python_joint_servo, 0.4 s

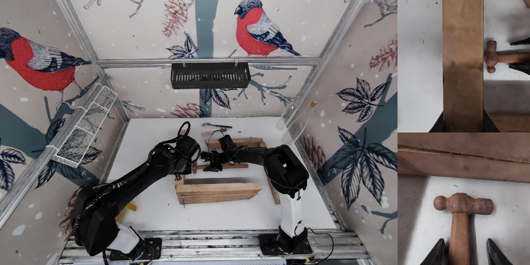R joints 27 121 72 -11 -40 -56, 362 6 22, 4 76 -65, 99 3 10, 51. L joints -38 90 74 -58 -15 -36, 288 127 141, 36 6 -93, 0 -100 -6, 34. Camera -51 48 798, 64 -1 -77, -3 -100 -1
right.servo_j([0.470, 2.118, 1.265, -0.194, -0.700, -0.982])
right.gripper.move(0.051)
left.servo_j([-0.670, 1.573, 1.285, -1.013, -0.265, -0.630])
left.gripper.move(0.034)

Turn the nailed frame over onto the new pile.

right.servo_j([0.469, 2.068, 1.271, -0.353, -0.717, -0.971])
right.gripper.move(0.052)
left.servo_j([-0.673, 1.571, 1.277, -1.017, -0.261, -0.635])
left.gripper.move(0.000)
